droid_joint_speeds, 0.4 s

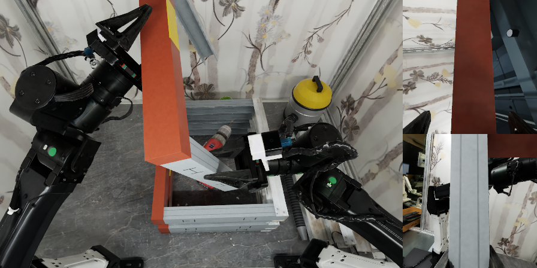R joints 44 60 64 11 -52 -2, 121 2 485, -14 98 15, 97 10 22, 34. L joints -30 73 99 0 16 -102, 279 83 649, 60 -69 41, -24 33 91, 84. Camera -81 20 876, 57 -1 -82, -2 -100 -1

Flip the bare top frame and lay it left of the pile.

[0.00, 0.00, 0.00, -0.01, 0.00, 0.00, 1.00, 0.01, 0.00, 0.00, 0.00, 0.02, 0.00, 0.56]
